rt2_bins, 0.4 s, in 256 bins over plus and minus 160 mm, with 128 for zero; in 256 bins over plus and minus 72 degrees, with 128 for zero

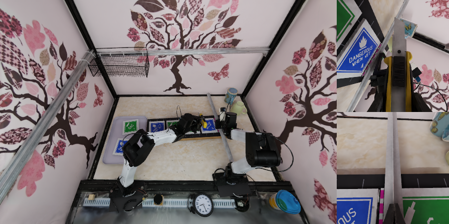R 375 -344 68, 79 -4 -61, -5 -100 0, 2. L 328 -190 160, 49 -81 -34, 45 -10 89, 40. Camera -148 54 902, 61 -4 -79, -10 -99 -3

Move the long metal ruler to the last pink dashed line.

0 128 128 128 128 128 128 255 128 128 128 128 128 128 255
